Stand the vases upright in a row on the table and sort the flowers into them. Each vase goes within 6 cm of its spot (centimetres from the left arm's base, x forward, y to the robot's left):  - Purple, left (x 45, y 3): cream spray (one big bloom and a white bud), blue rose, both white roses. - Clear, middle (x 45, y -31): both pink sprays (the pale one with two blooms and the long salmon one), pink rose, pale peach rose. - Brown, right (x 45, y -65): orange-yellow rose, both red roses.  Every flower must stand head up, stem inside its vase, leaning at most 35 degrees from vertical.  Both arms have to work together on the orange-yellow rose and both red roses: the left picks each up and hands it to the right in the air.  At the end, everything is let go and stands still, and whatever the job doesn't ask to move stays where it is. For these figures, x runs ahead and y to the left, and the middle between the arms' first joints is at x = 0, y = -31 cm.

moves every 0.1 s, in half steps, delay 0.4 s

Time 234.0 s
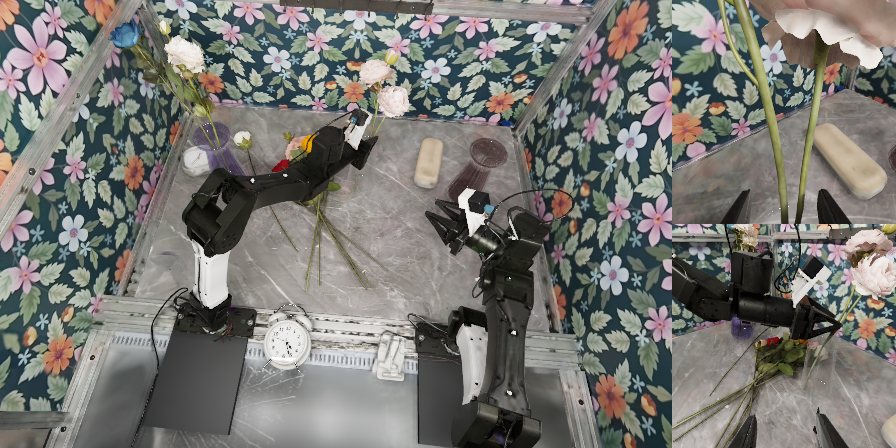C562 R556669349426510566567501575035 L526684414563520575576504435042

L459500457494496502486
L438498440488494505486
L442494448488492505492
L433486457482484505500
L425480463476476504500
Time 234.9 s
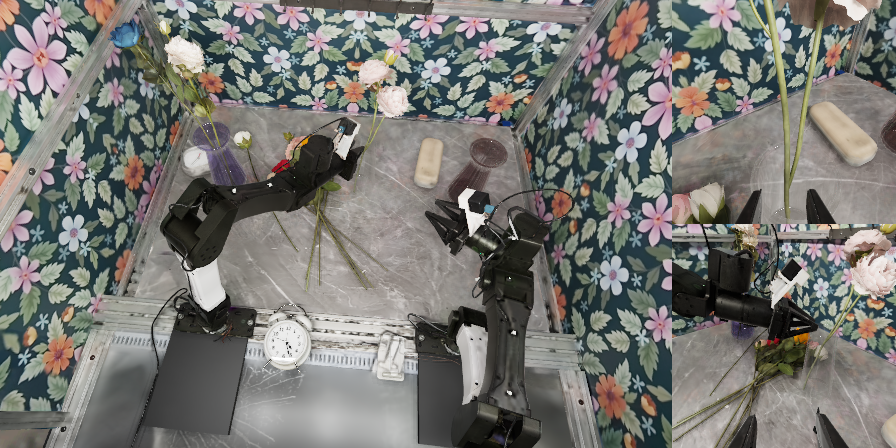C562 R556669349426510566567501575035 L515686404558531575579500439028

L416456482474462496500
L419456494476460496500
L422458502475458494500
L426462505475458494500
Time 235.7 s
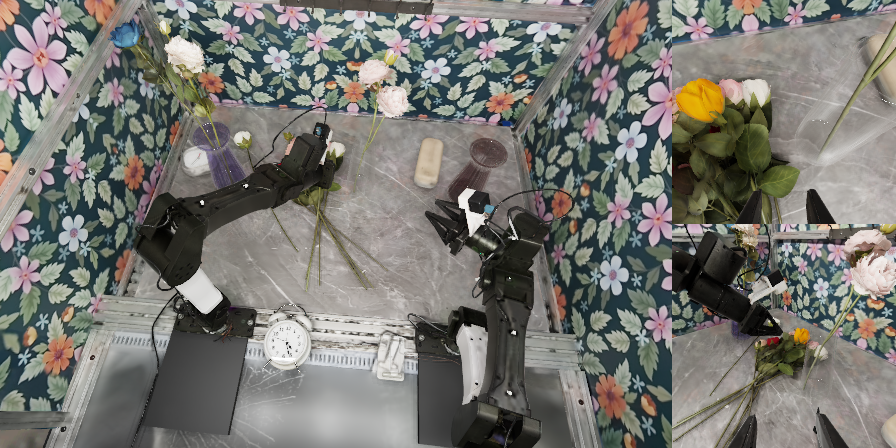C562 R556669349426510566567501575035 L495696397531566568594492466028

L439516512468458502500
L441516512470460502500
L443516512472460502500
L443516510472462502500
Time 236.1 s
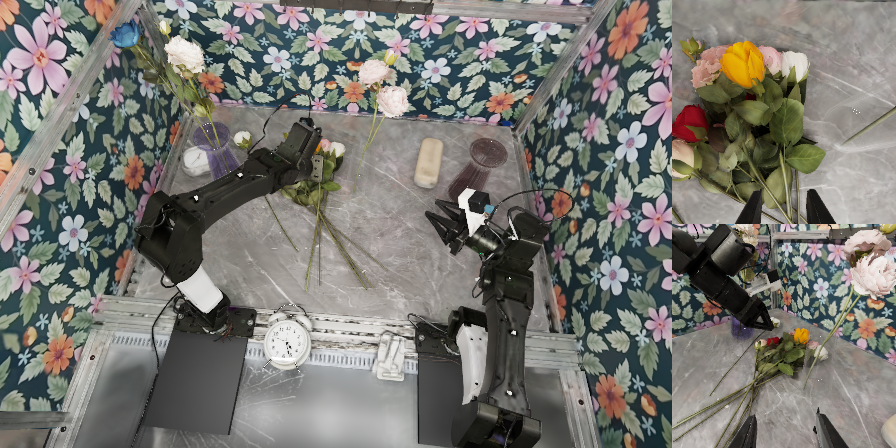C562 R556669349426510566567501575035 L485698397517578560598489486028

L445518510470462502500
L444520506468462502500
L444522502468462500500
L441526494468462500500
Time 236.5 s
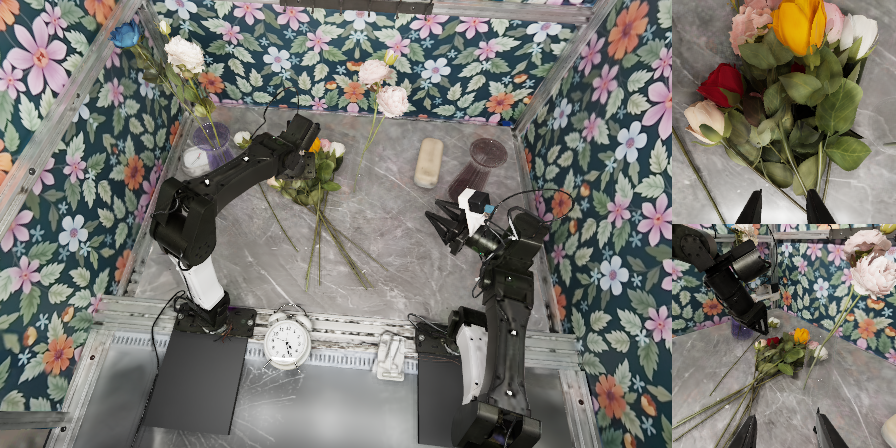C562 R556669349426510566567501575035 L476706398503590544600494506028

L439526490468464502500
L437524487468464502500
L441520484470468502500
L455508483478474502500
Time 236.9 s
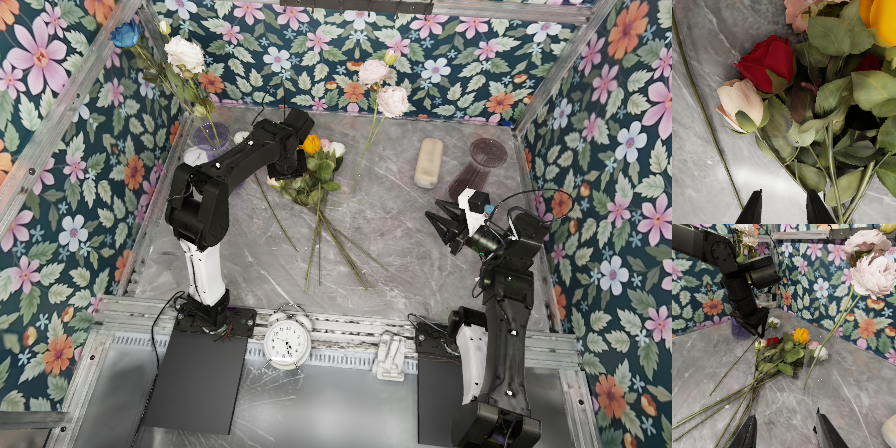C562 R556669349426510566567501575035 L466714399491597522596502528028

L465504484484480501500
L475502490490484499500
L477502494492486499500
L480502497494488498500
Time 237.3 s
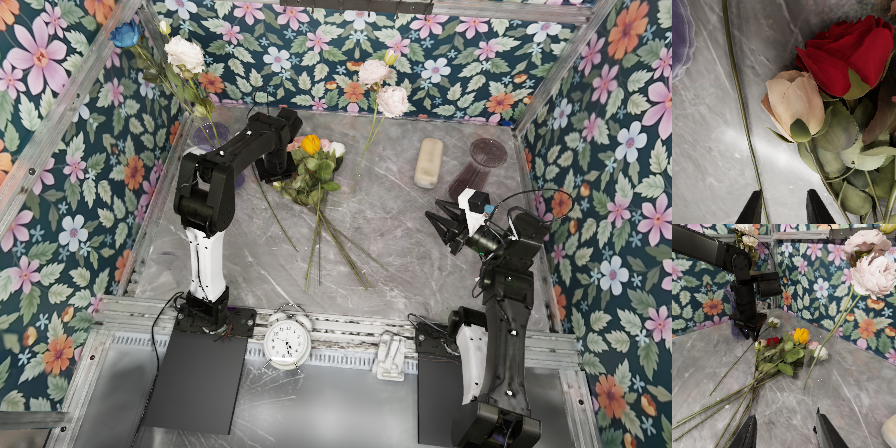C562 R556669349426510566567501575035 L457721397487599505591510540028

L482500497496490500500
L488496499498492500500
L490496501500492500500
L490500501500492500500
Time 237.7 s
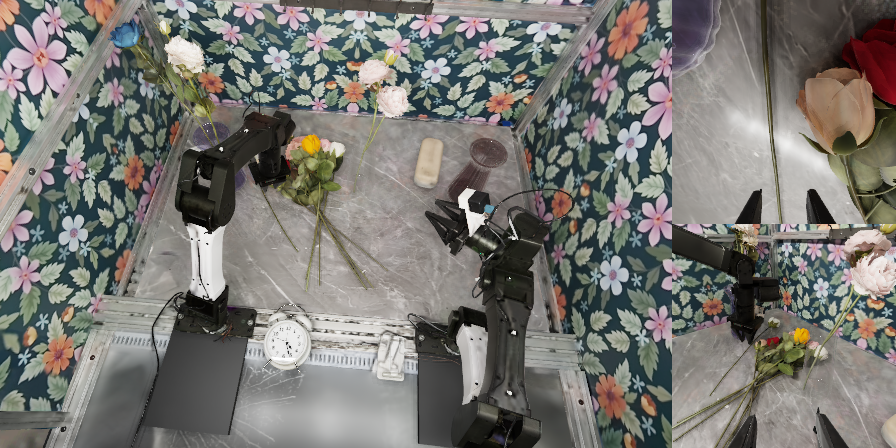C562 R556669349426510566567501575035 L454724395486599497589514544028

L490504499500494500500
L490506499502494500500
L492502499
L494498502504494498500
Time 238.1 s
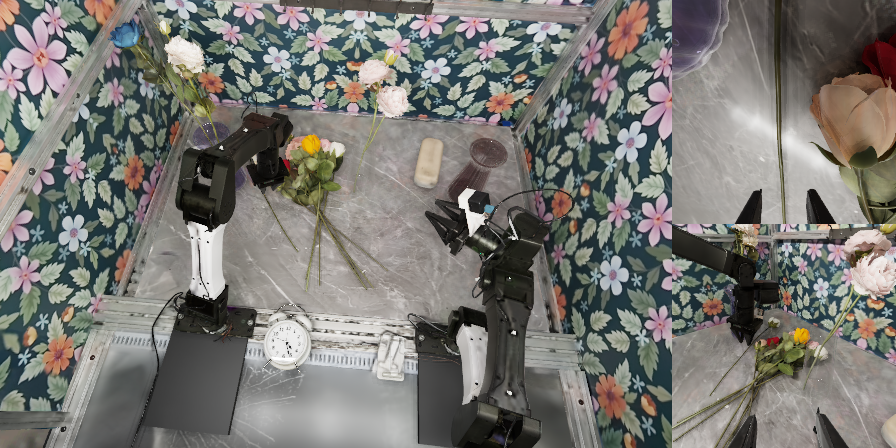C562 R556669349426510566567501575035 L453725395486599495588515545028

L494492506504494498500
L496490506504496498500
L496490504504496500500
L496490504
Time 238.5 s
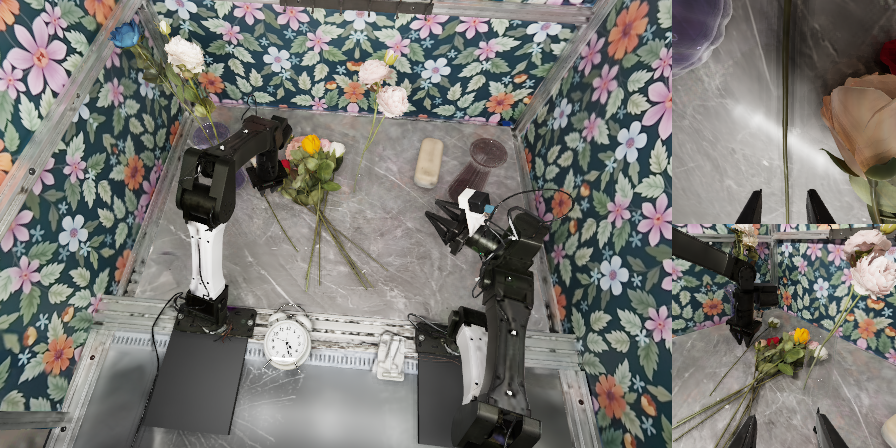C562 R556669349426510566567501575035 L452727394485599494587516546028

L496490504
L496490504
L498490504
L500492504
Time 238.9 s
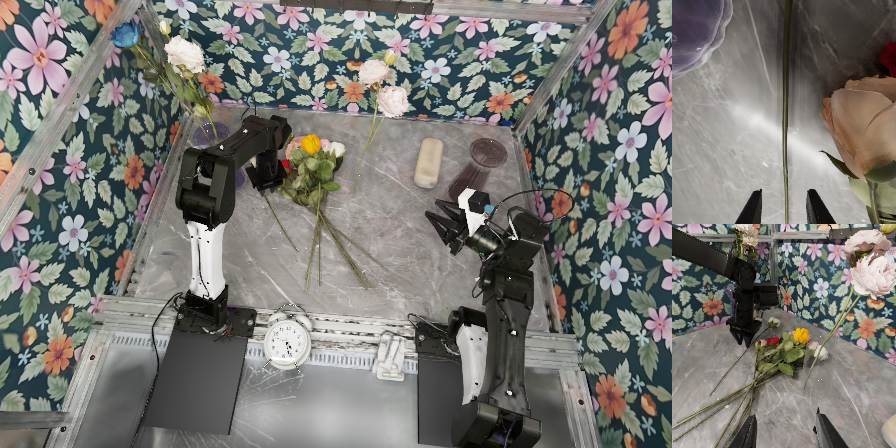C562 R556669349426510566567501575035 L452727394486599494587516547028

L500492504
L500492504
L500492504
L500492504
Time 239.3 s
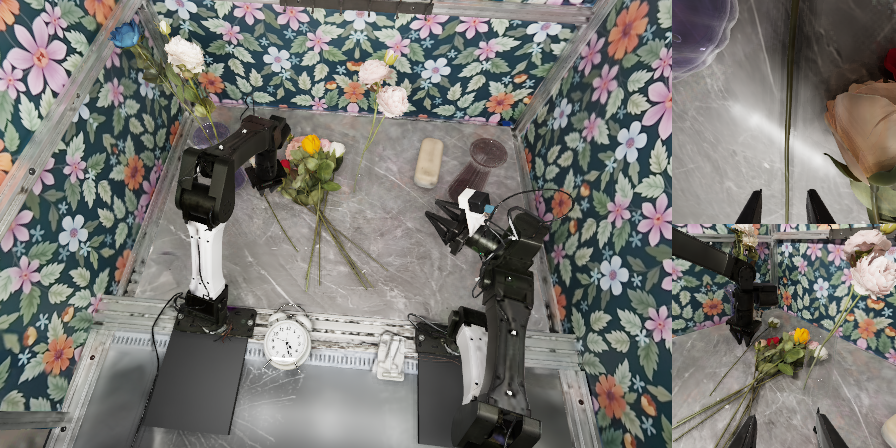C562 R556669349426510566567501575035 L451727394486599494586516548028

L500492502
L500492502
L500492502
L500494502
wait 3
L500502502
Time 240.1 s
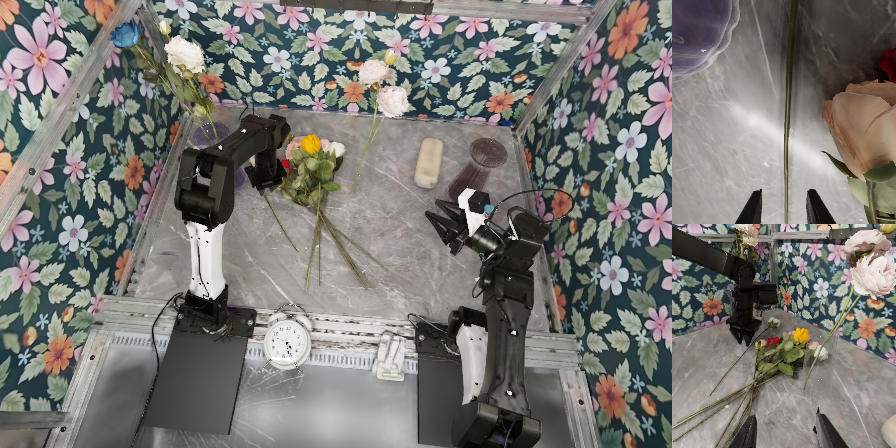C562 R556669349426510566567501575035 L451726394486599495587515548028

L500504504
L498514504
L498522506
L496540504
L492558499
L487572493
L487576493
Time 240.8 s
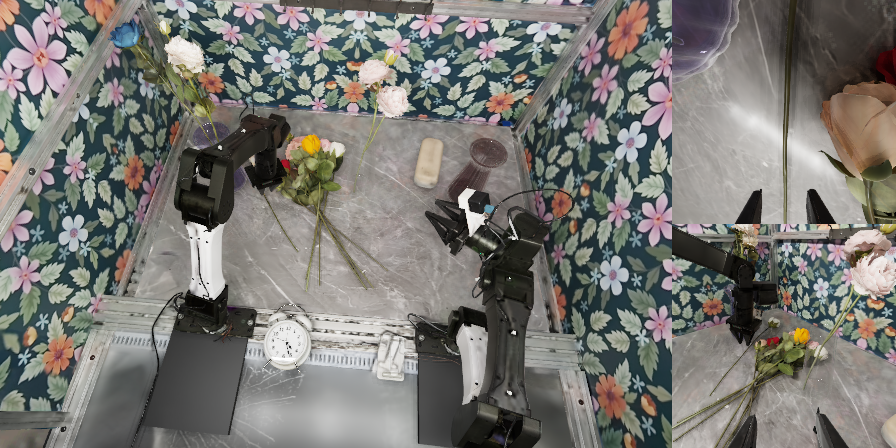C562 R556669349426510566567501575035 L452726395486599496587514548028

L490566495
L492560495494500502500
L491550493492502503500
L491542491492502503500
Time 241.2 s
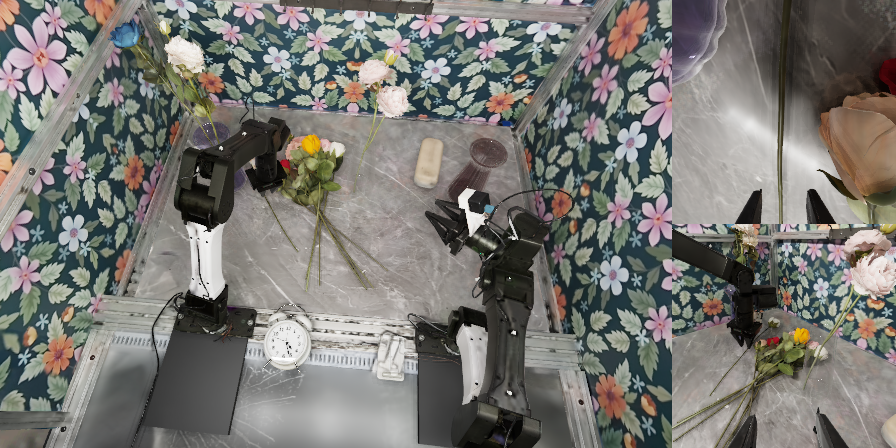C562 R556669349426510566567501575035 L451731395487599498586512549028

L491538489490502503500
L491538485490502503500
L491536485488502503472
L493536484488502503472
